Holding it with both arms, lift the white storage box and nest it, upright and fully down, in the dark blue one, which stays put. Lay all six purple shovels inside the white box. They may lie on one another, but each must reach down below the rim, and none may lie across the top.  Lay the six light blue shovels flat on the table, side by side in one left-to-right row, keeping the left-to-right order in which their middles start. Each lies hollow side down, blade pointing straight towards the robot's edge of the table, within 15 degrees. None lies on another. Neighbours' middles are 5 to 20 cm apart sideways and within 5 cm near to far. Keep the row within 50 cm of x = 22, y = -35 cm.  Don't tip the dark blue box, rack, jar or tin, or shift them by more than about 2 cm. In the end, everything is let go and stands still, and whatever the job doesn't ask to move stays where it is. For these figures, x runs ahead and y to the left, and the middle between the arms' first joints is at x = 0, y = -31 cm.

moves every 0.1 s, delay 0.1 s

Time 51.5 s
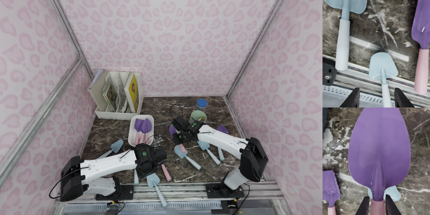C550 R523699348482595527594508532019 L482702299502600501592498540047

R466489516503508501490 L492498495499497502500
R465489516503509501490 L492498496
R467490515503509501490 L492498496
R466491515504509502490 L492498496
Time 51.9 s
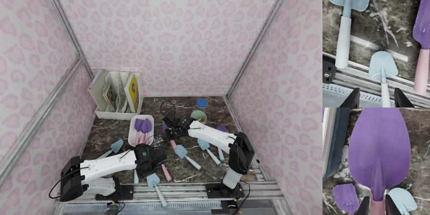C550 R510696353480593530596512527019 L482702299502600501591498542047

R466492514504509502490 L494499497
R469492513504508502490 L496500498
R466492513504509503490 L499500500
R465493513504509503490
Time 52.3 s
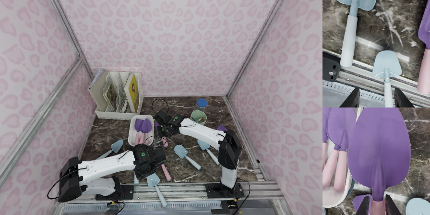C550 R499694356477592532596516522019 L480701298500600500591500542047

R469494512504509502490
R467496511504509503490
R466497510504510503490
R472497509504509502490
